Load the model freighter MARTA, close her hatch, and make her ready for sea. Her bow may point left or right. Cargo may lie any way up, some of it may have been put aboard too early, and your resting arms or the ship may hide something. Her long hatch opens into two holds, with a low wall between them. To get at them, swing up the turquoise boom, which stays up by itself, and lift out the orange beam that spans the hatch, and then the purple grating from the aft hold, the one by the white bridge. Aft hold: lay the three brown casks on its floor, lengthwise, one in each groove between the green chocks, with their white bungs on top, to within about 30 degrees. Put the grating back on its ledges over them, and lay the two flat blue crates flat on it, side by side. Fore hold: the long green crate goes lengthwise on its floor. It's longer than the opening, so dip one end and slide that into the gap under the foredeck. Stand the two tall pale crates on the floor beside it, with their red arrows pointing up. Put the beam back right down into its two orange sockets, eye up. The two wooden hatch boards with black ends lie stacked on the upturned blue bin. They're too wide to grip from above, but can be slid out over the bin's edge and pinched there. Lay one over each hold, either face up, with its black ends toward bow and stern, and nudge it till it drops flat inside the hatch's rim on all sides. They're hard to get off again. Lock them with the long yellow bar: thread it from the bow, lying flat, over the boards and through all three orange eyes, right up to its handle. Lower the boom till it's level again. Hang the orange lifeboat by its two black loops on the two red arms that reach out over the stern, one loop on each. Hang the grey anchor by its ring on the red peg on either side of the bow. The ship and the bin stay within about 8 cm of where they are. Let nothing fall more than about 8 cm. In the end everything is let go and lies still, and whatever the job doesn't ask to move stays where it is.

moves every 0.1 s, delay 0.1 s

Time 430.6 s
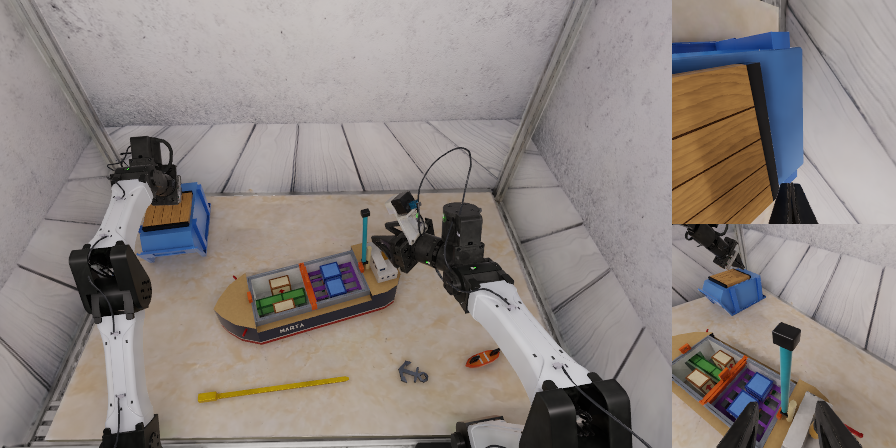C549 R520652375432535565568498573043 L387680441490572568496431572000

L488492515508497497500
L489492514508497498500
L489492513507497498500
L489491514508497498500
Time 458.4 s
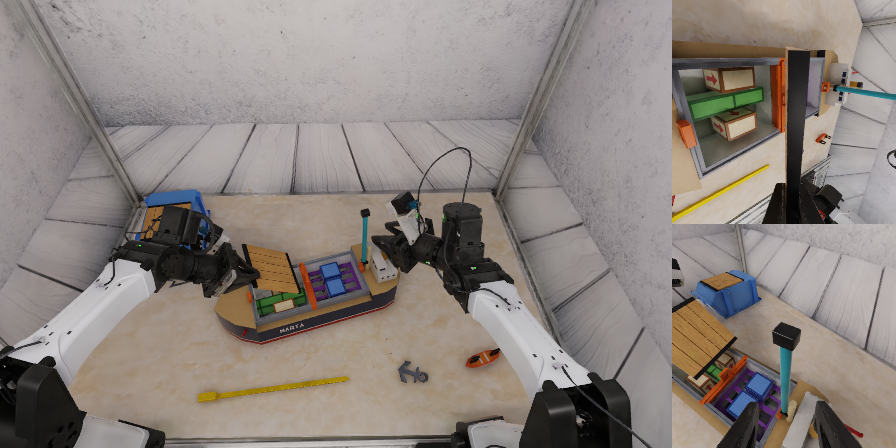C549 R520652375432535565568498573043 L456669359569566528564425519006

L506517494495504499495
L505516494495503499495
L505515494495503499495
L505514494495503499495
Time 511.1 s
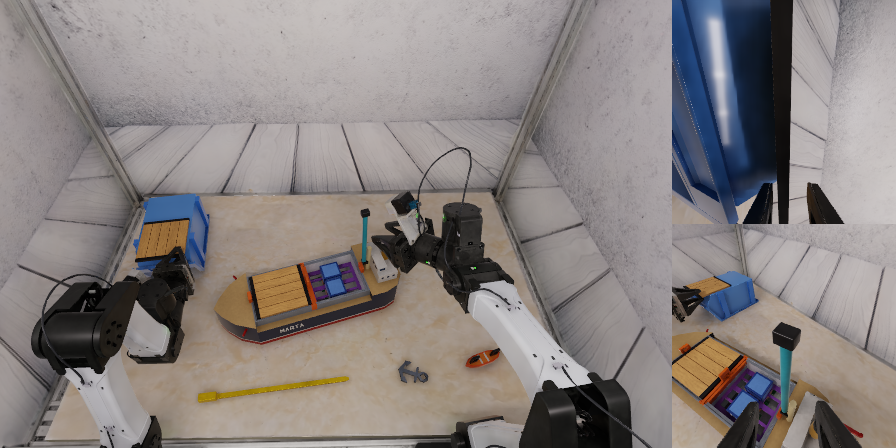C549 R520652375432535565568498573043 L401687390486504599500400503022

L499504500501500501477
L499503500500500500492
L499502500
L499503500499500500496
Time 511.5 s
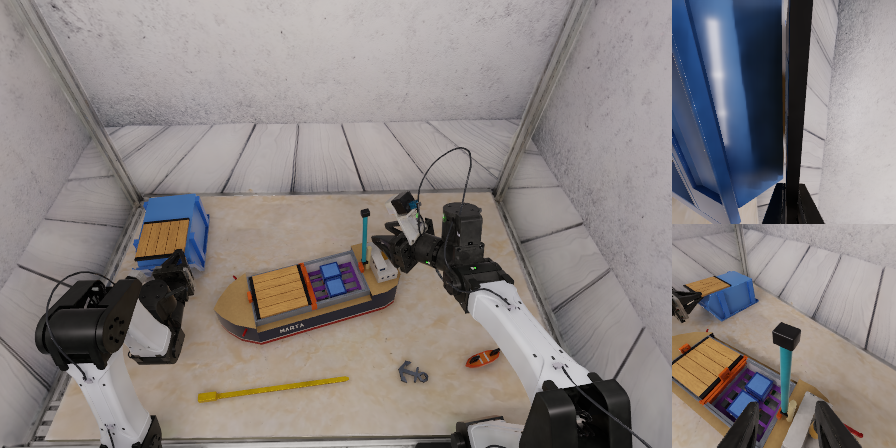C549 R520652375432535565568498573043 L401687390486502599500400502006

L499502500499500500496
L500500500
L500497500
L500493500
L500489500498500500496
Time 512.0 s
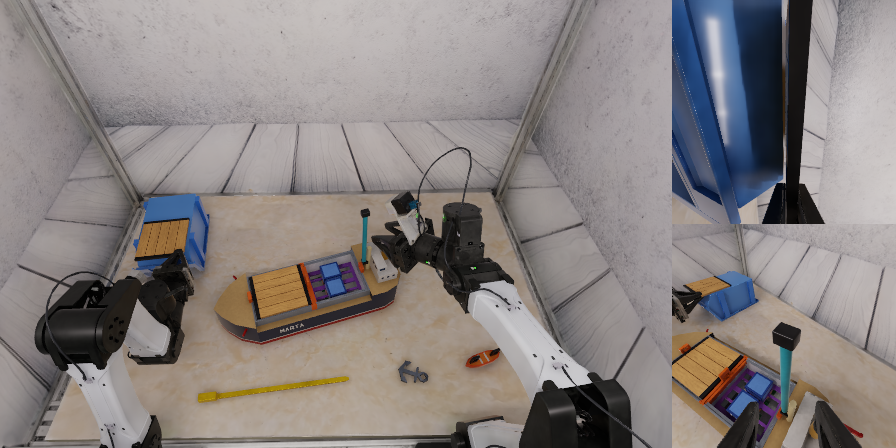C549 R520652375432535565568498573043 L401687390486503599500400503006

L500484498495500500495
L501480496493500499495
L501482496495500499495
L501490498496500499495
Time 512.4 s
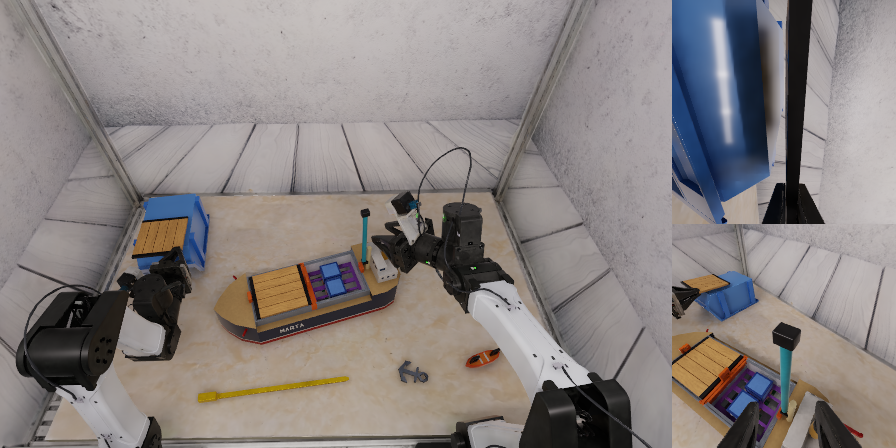C549 R520652375432535565568498573043 L401681389486506599500400506006

L501501499496500499495
L501502500497500499495
L501495500
L501491500
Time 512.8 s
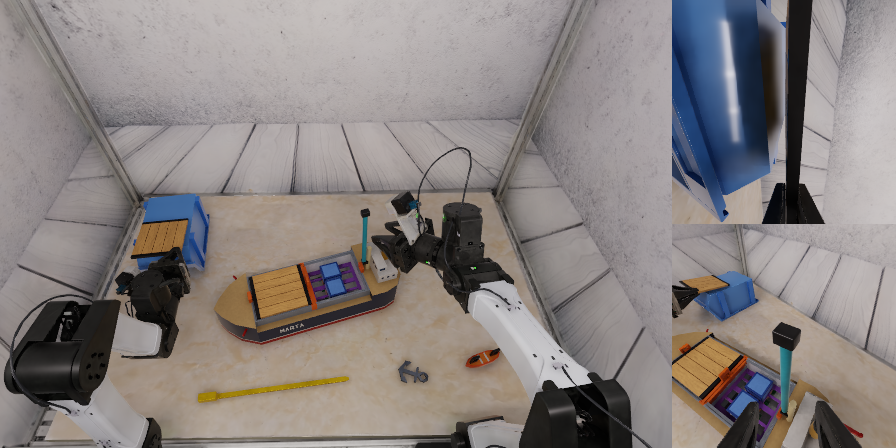C549 R520652375432535565568498573043 L401684389486512598500401513006

L501489501
L501489501503500499495
L501491501
L501494501
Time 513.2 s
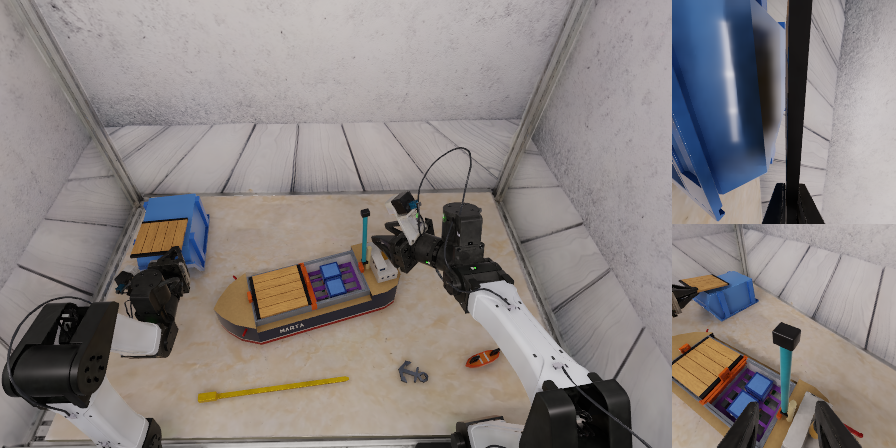C549 R520652375432535565568498573043 L401682389486511598500401511006

L500498500
hold
hold
hold
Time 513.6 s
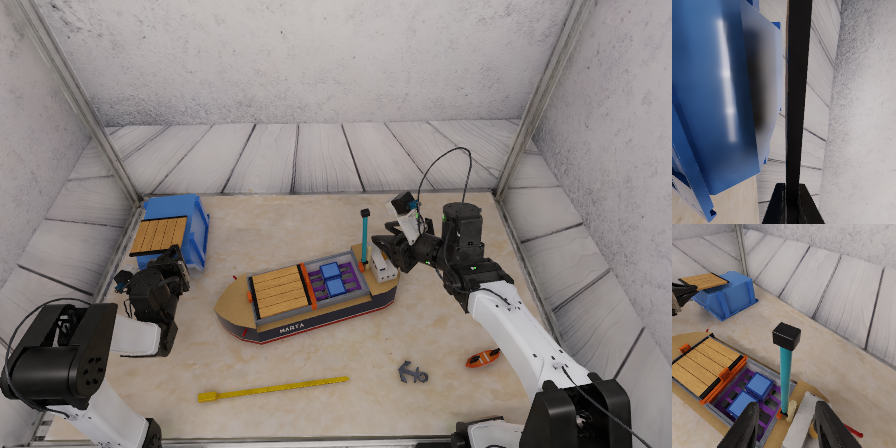C549 R520652375432535565568498573043 L401681389486510598499401510006

L517490496496507502495
L533481492491513505495
L543475489489518506495
L548482488486520508495
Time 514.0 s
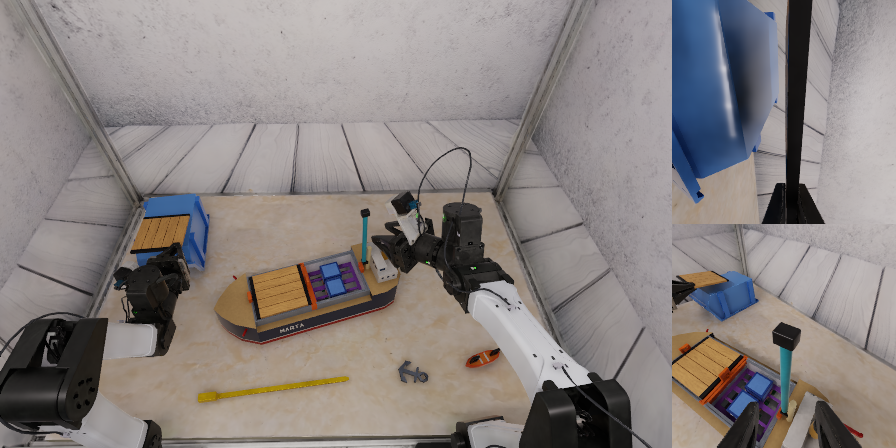C549 R520652375432535565568498573043 L407672387494510599501401510006

L539503488483517508495
L539517486479518509495
L541517484480519510495
L537511485484518509495
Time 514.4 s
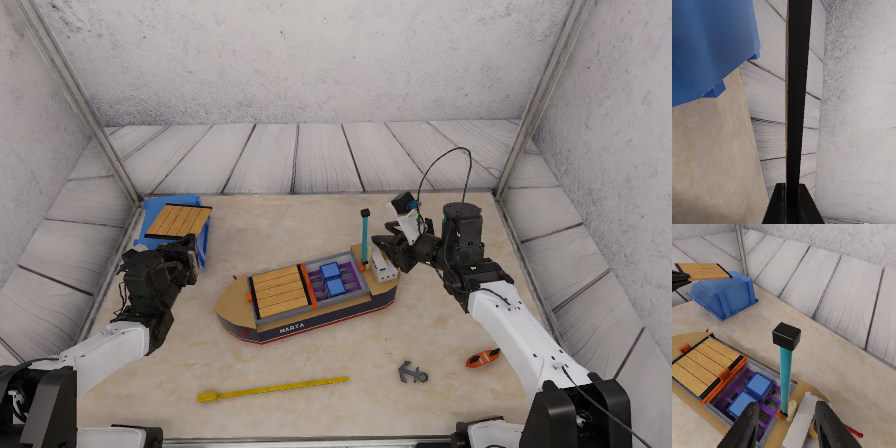C549 R520652375432535565568498573042 L419668384509522597509403521006

L540507485486519509495
L541508484487520509495
L536510487488517508495
L538509485489518508495
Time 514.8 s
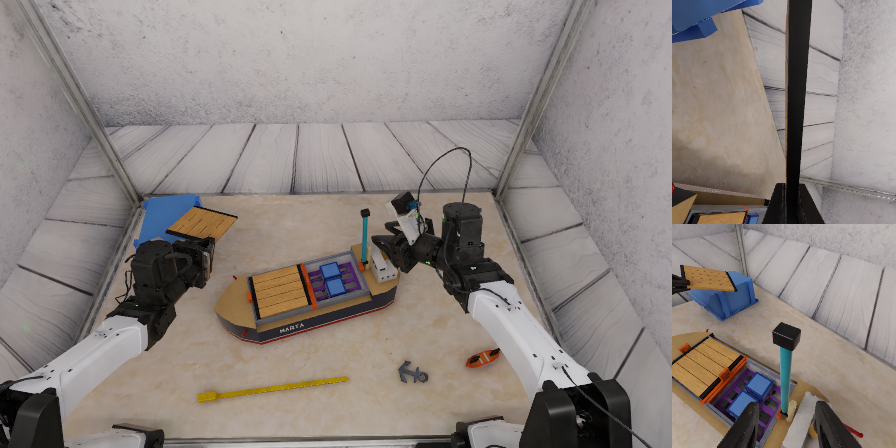C549 R520652375432535565568498573042 L431666381525533591519406529006

L540509485489519508495
L535508487491517507495
L537508486492518507495
L539512485490520507495
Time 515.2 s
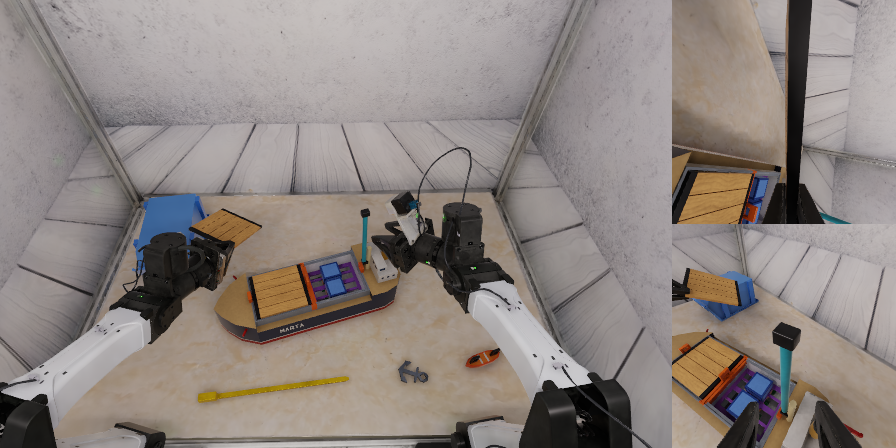C549 R520652375432535565568498573042 L441665377537540584528409531006

L535512488491518507495
L538512487491519507495
L540513486490520507495
L535513487491518507495
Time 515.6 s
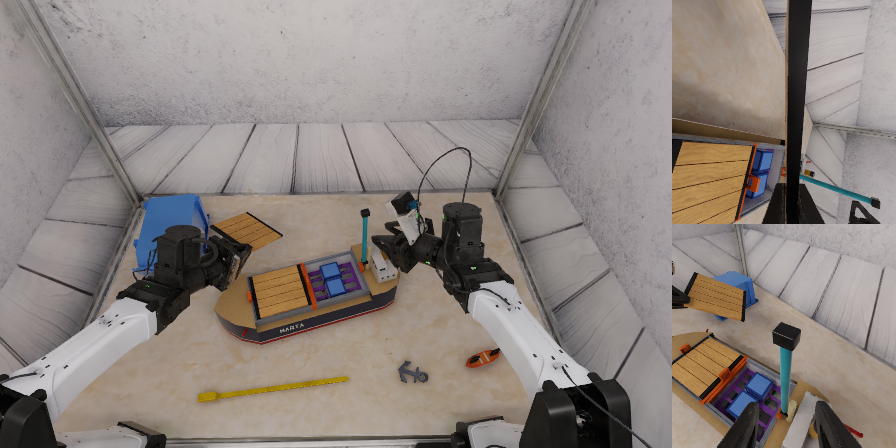C549 R520652375432535565568498573042 L453666374549548573537413532006

L537513486491519506495
L538514484491520507495
L535514486492518506495
L538514484491520506495
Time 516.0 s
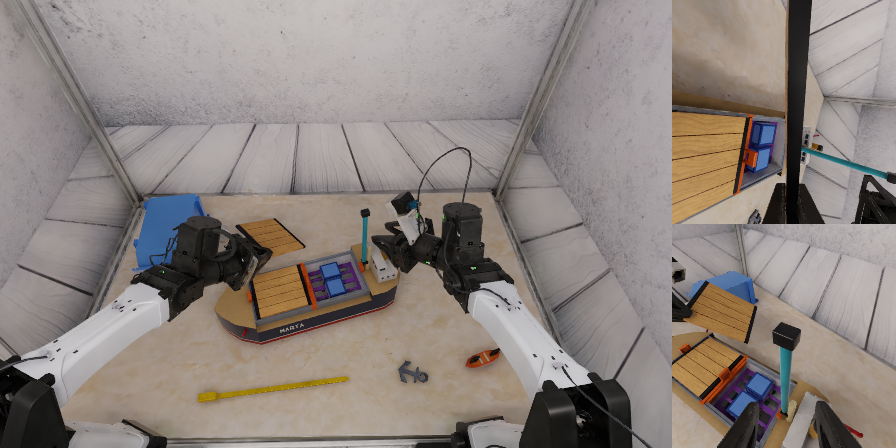C549 R520652375432535565568498573042 L465666371559554560546417530006

L539514483491521506495
L535513485492518505495
L537512484492520505495
L536512483491520505495
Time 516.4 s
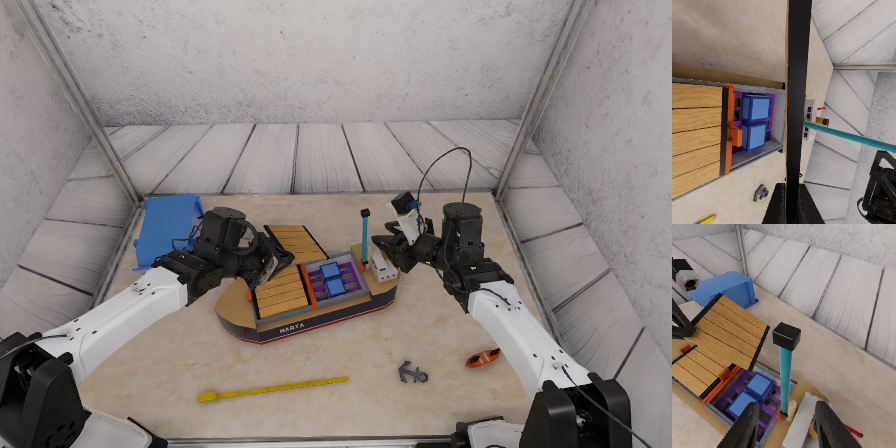C549 R520652375432535565568498573042 L475666368566559546553420527006

L534511486492518505495
L531512486493517504495
L526514486493514504495
L524514488494513504495
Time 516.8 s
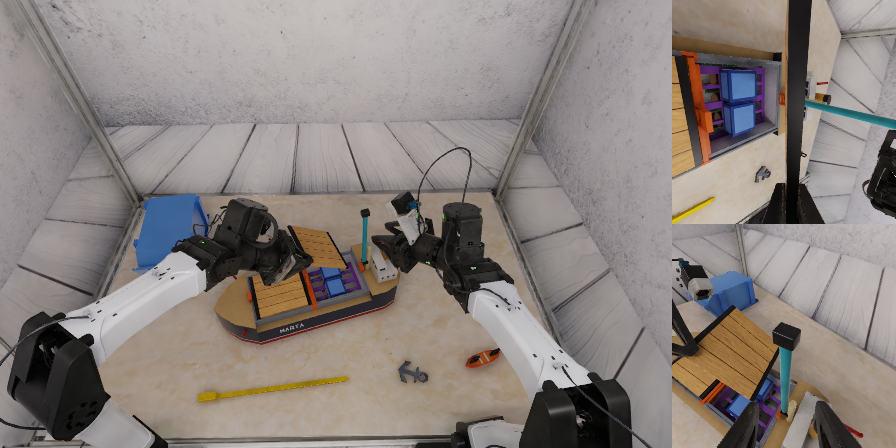C549 R520652375432535565568498573042 L485666366570563533559422523006

L518513490495510503495
L512513492496508503495
L508513493496506502495
L507513495497505502495
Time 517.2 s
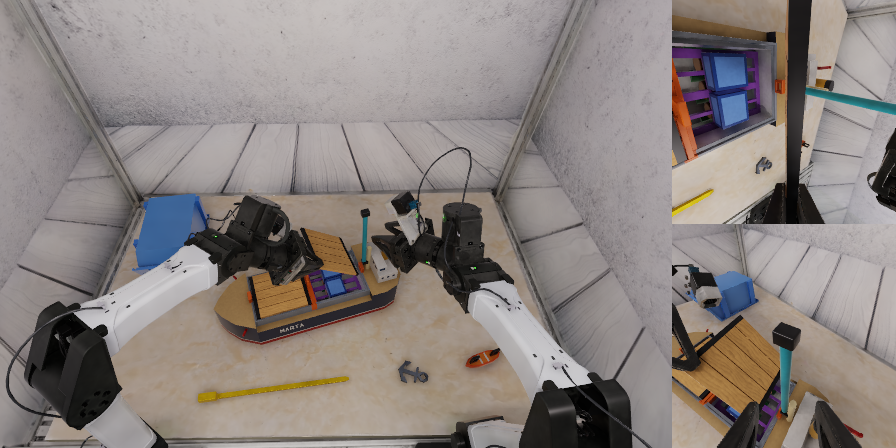C549 R520652375432535565568498573042 L489666365571564528561423521006

L507514495497505502495
L507514496498505502495
L506513496498504502495
L507514497498504501495
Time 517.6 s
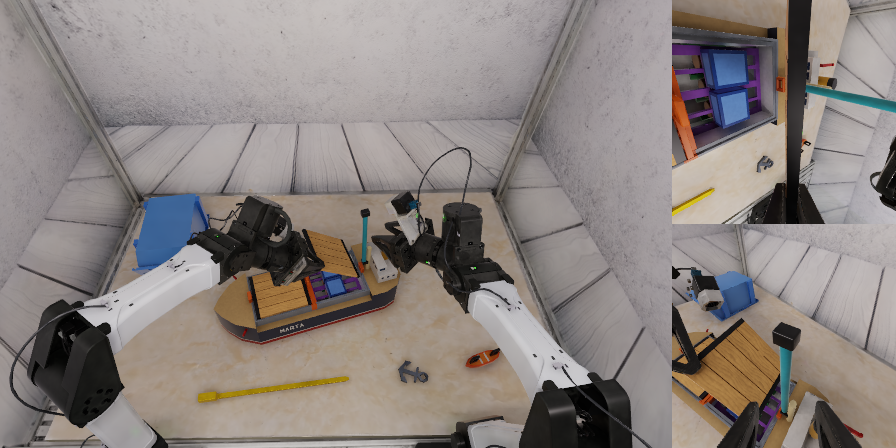C549 R520652375432535565568498573042 L490667364572565526561424521006

L507515497498504501495
L507518498498504501495
L507521497498503501495
L507521497498503501495
L506522496498503502495
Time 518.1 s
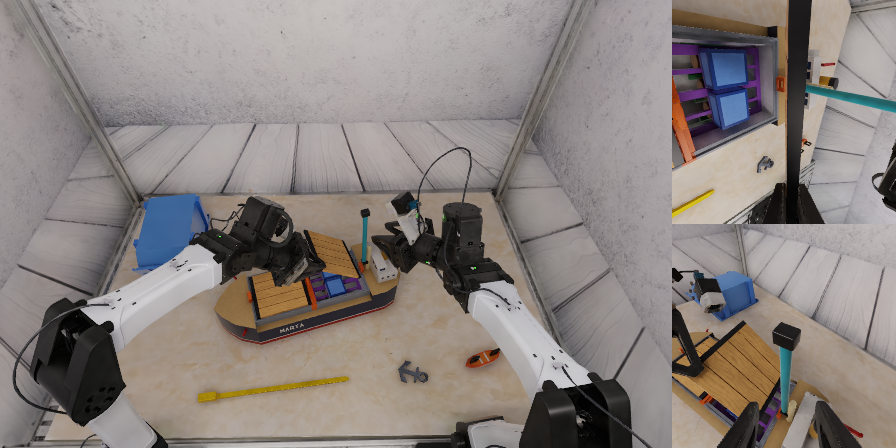C549 R520652375432535565568498573042 L490668364572564526561424520006

L505522497498503502495
L504521497498503502495
L504520497497503502495
L503519497497503502495
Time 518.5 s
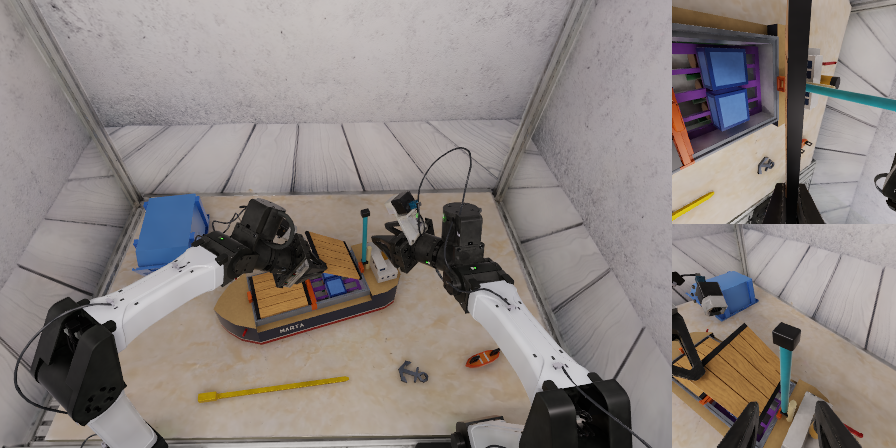C549 R520652375432535565568498573042 L491669364572564526561423520006

L504518497498503502495
L503517497498503502495
L503515496498503502495
L502510496
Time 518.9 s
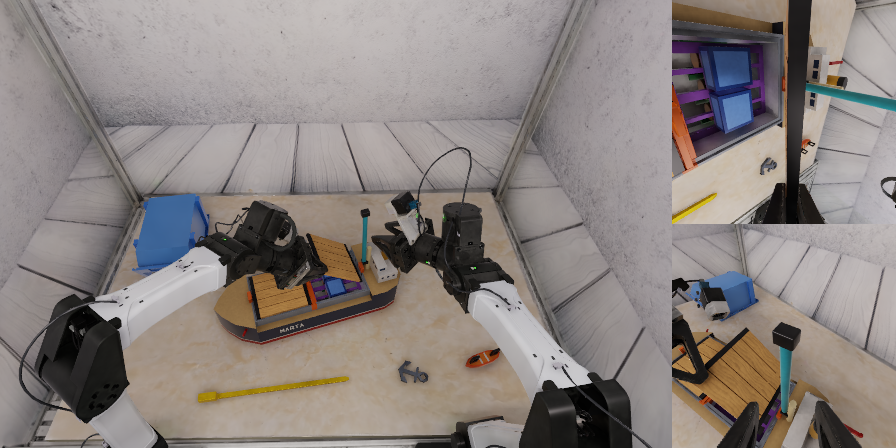C549 R520652375432535565568498573042 L491673364571566524563425521006

L501504498
hold
hold
hold
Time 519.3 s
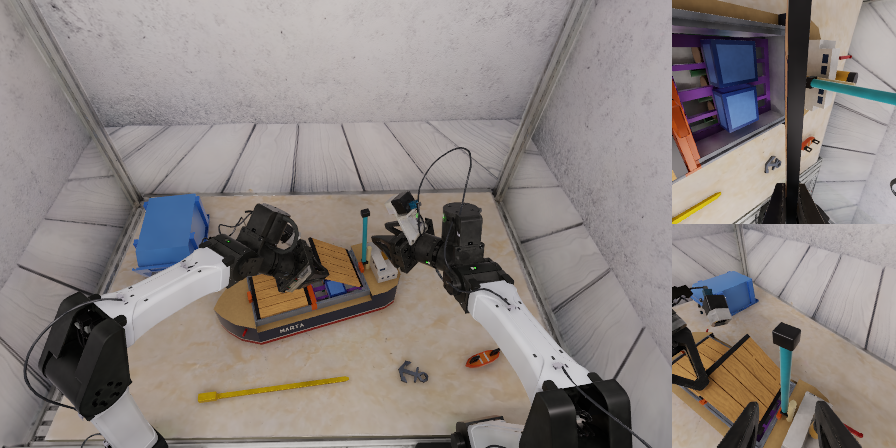C549 R520652375432535565568498573042 L492674363572566522563425520006

hold
L501501500
L502502501
L502504500
L502506500500500500495
L502507500
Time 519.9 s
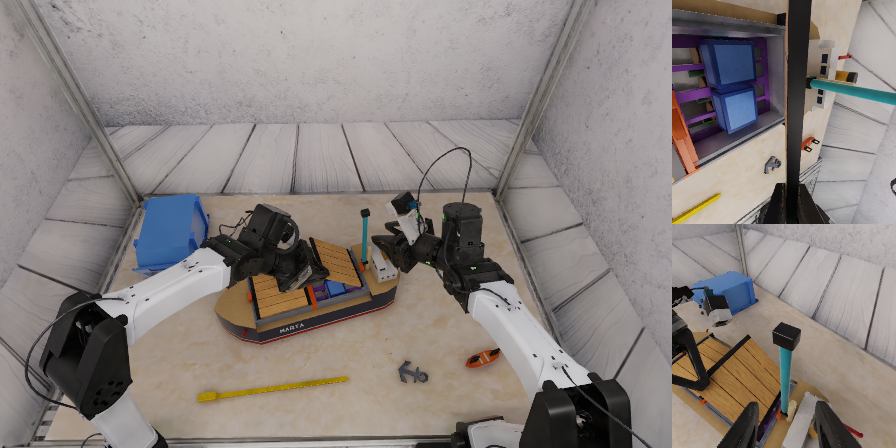C549 R520652375432535565568498573042 L492675363572566522563425519006

L502507500
L502505500
L502503500
L503501501
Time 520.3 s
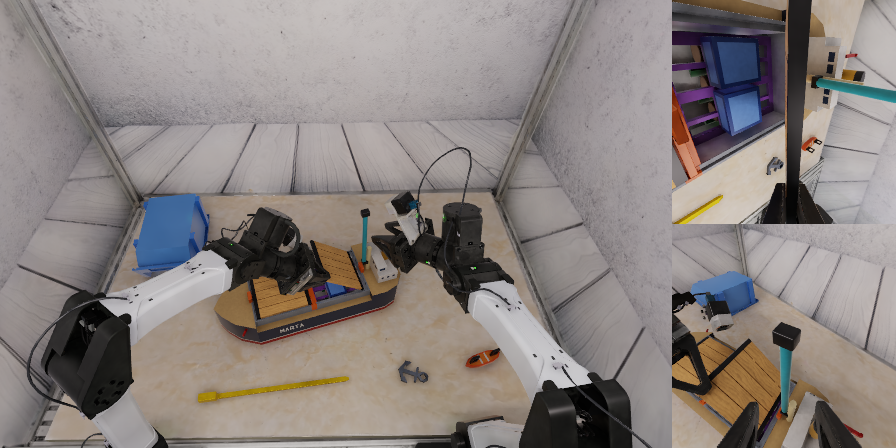C549 R520652375432535565568498573042 L492676363572566522563425519006

L505501502
L506501502
L506500503
L504500502
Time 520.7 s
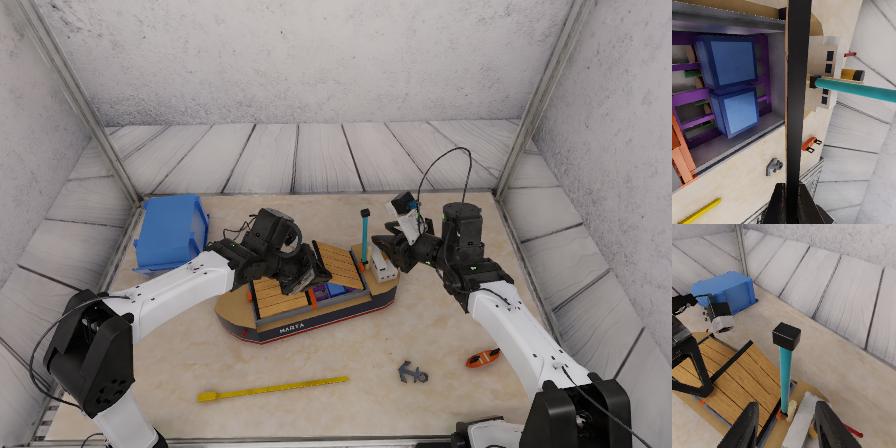C549 R520652375432535565568498573042 L494677363572565522563424518006

L503500502
L502500502
L502499501
L502499501
hold
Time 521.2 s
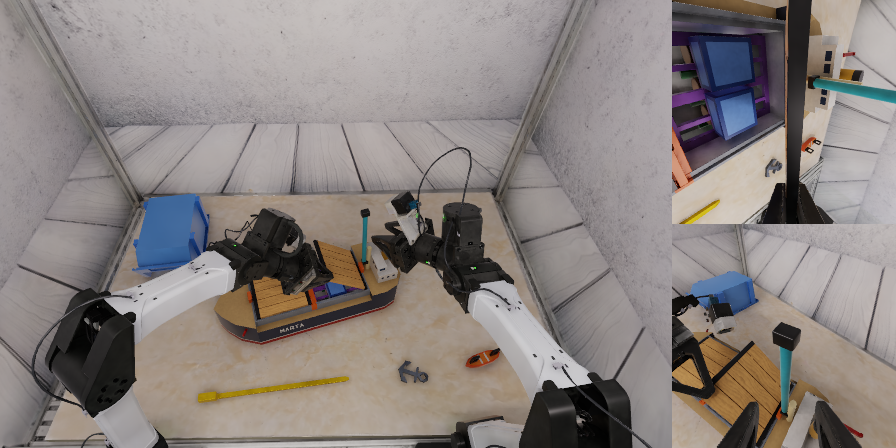C549 R520652375432535565568498573042 L494677364572565522563424518006

hold
hold
hold
hold
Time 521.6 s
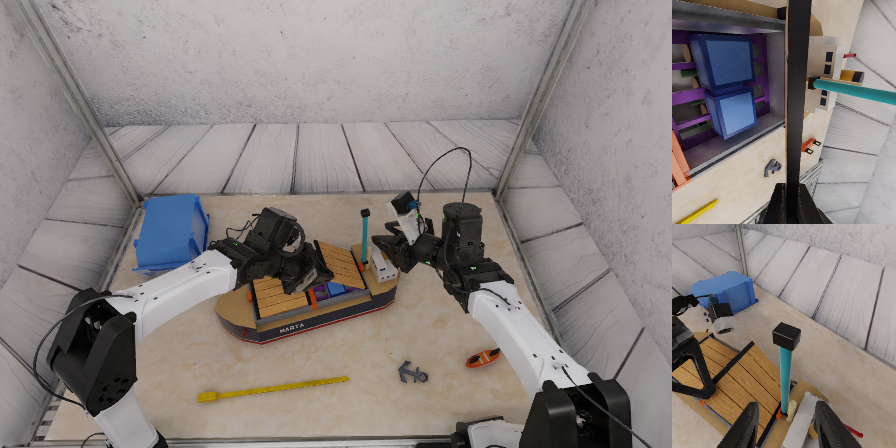C549 R520652375432535565568498573042 L494677364572566522563425519006

hold
L499501501501501500514
L498502501501501499510
L496505501501501499509
L494507500
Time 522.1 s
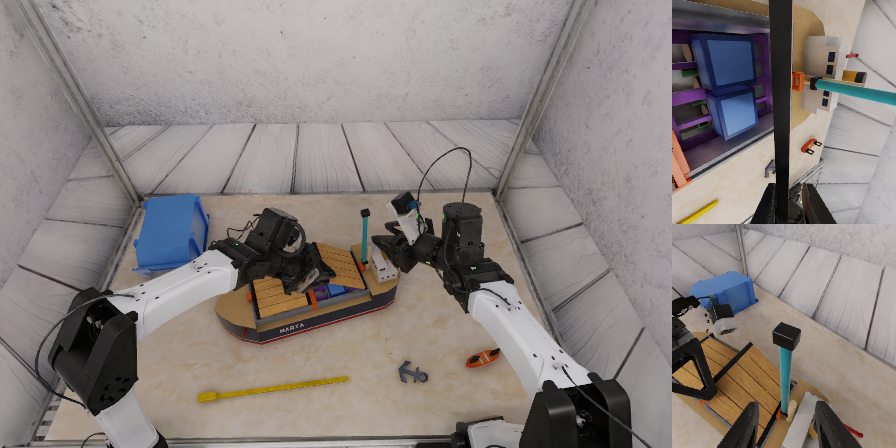C549 R520652375432535565568498573042 L495677364572566522563425520016

L492512499
L490515497
L491514497
L492512498
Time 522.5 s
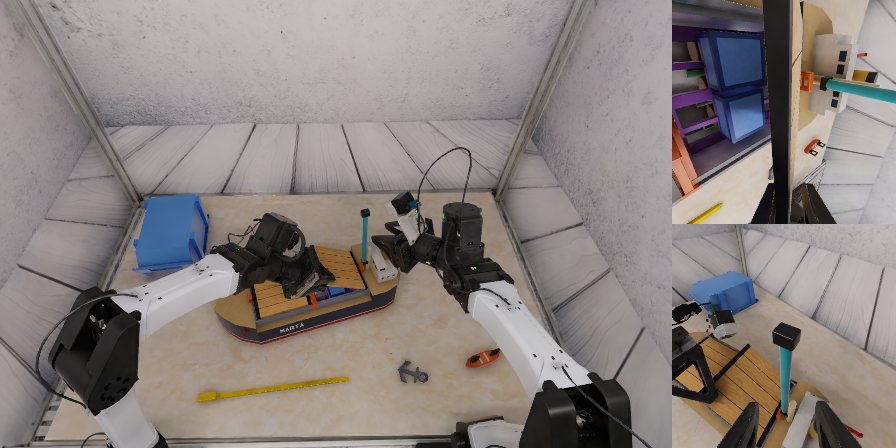C549 R520652375432535565568498573042 L494681363571567522564426520016

L492511499502501499506
L491511500502501499506
L491513500502501499506
L491513500
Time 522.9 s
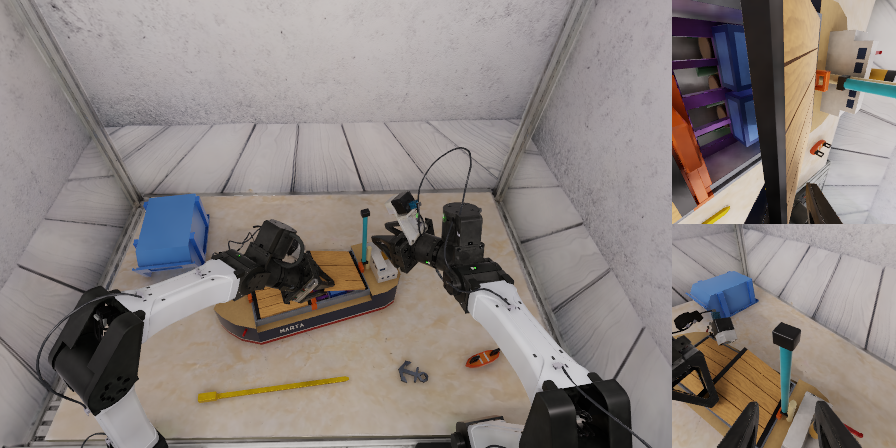C549 R520652375432535565568498573042 L493685362571567522564426520022

L492514500
L493512500
L493511501
L493511501500501499506
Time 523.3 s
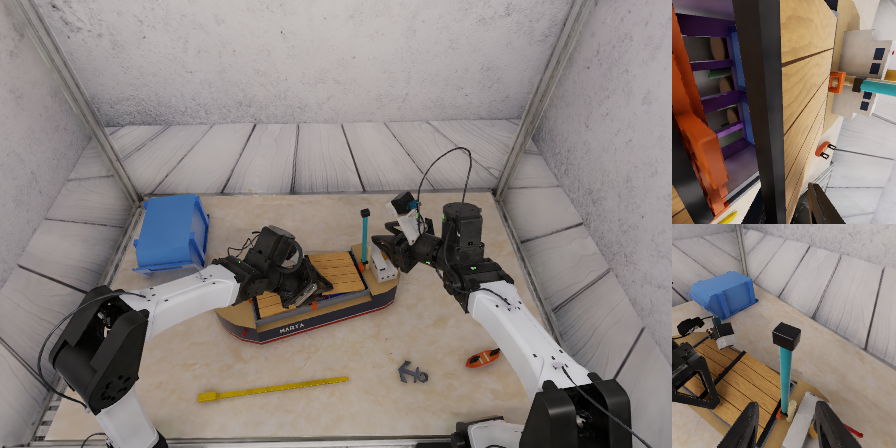C549 R520652375432535565568498573042 L492689362571567522564425519024

L493511500500501499506
L493512499
L493510499
L494507499
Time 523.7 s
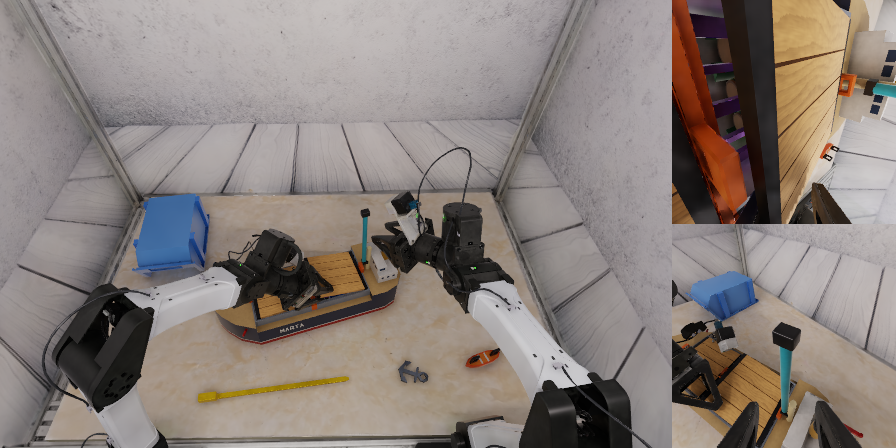C549 R520652375432535565568498573042 L492692362571567522564426520029

L494504499
L494502499
L494502499
L494502499
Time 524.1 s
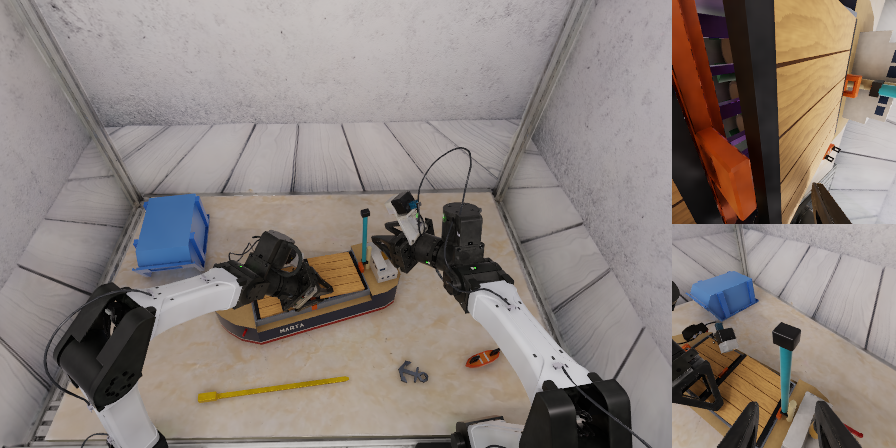C549 R520652375432535565568498573042 L492692362571567522564425520029

L495501499
L497500499
L497500499
L497500499
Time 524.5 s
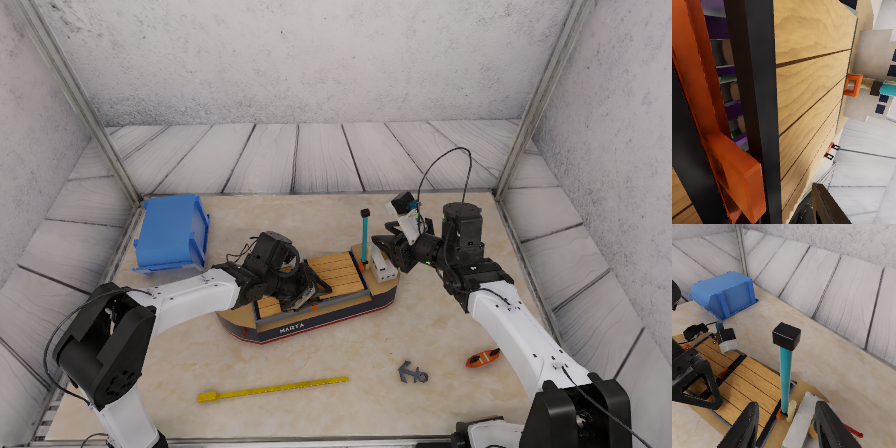C549 R520652375432535565568498573042 L491692362573565521563424518029

L497500499
L497500499
L497501499
L498501499
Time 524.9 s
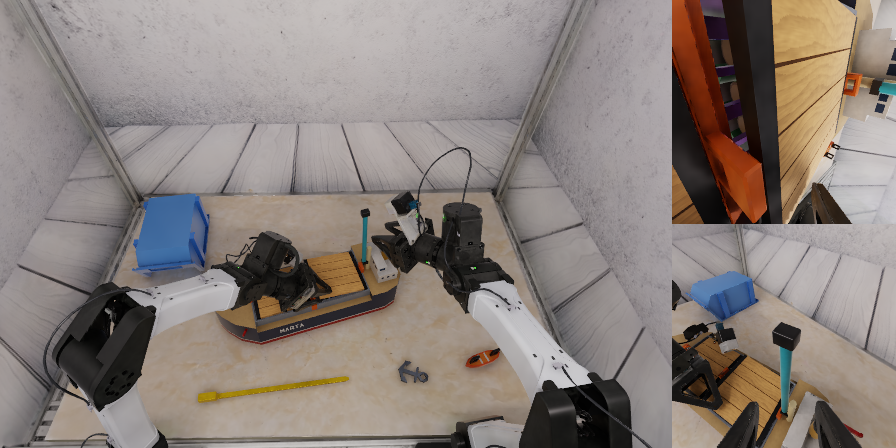C549 R520652375432535565568498573042 L491692362573565521563424518029

L498500499
hold
hold
hold
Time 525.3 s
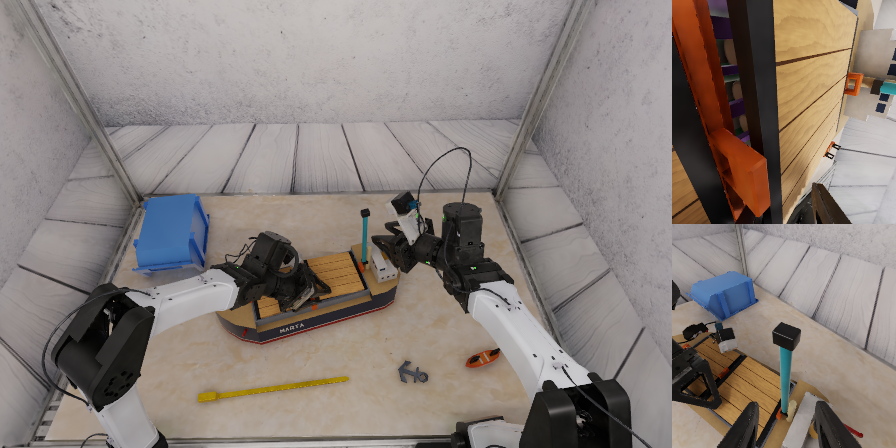C549 R520652375432535565568498573042 L491692362572566521563425518029

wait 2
L500500501
L500500502
L498499502
L497498502
L495496502
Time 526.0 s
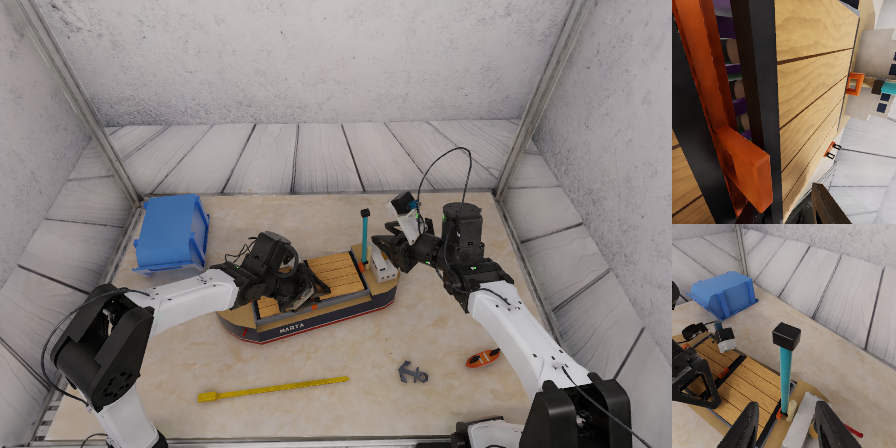C549 R520652375432535565568498573042 L490692362572566521563425519029

L494495501
L493492500
L493489499
L493486499
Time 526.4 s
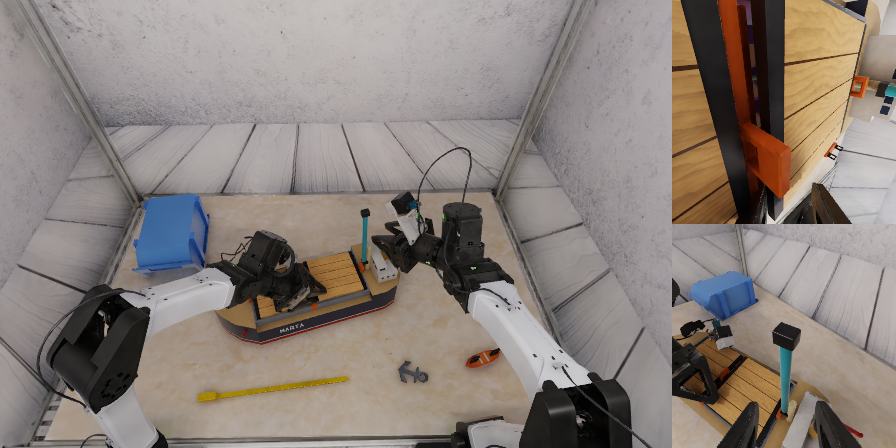C549 R520652375432535565568498573042 L487692362571568521564426521029

L493485498
L494485498502502498500
L494486497501502498500
L497490497501502498500
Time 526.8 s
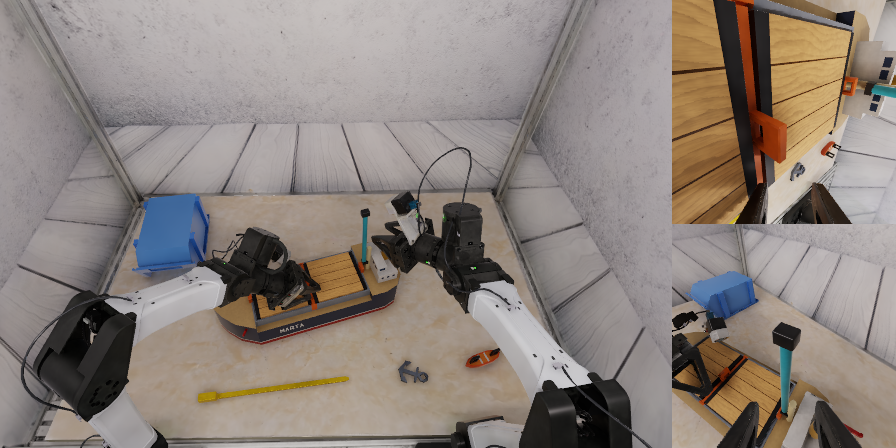C549 R520652375432535565568498573042 L484688362570568523564426521029

L499492497500503498500
L502494498500503498500
L503495498500503498500
L505494500501503497500
